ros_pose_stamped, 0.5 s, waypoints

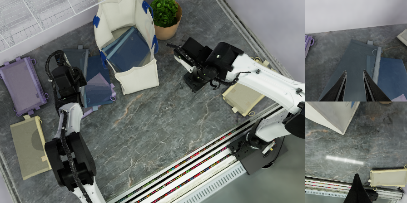R 288 -186 171, 18 3 -98, 18 -98 0, 0. L 601 178 36, 76 -16 -63, -20 -98 1, 38. Camera 102 87 1010, 22 -13 -97, -51 -86 0
right_pose: {position: {x: 0.2885, y: -0.1856, z: 0.1707}, orientation: {x: -0.992, y: -0.090, z: -0.091, w: 0.008}}
right_gripper: {position: 0.0000}
left_pose: {position: {x: 0.6012, y: 0.1780, z: 0.0358}, orientation: {x: 0.897, y: -0.087, z: 0.430, w: 0.050}}
left_gripper: {position: 0.0376}

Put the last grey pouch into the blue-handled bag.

right_pose: {position: {x: 0.2885, y: -0.1853, z: 0.1710}, orientation: {x: -0.992, y: -0.089, z: -0.091, w: 0.010}}
left_pose: {position: {x: 0.6024, y: 0.1833, z: 0.0064}, orientation: {x: 0.901, y: -0.090, z: 0.424, w: 0.038}}
left_gripper: {position: 0.0381}
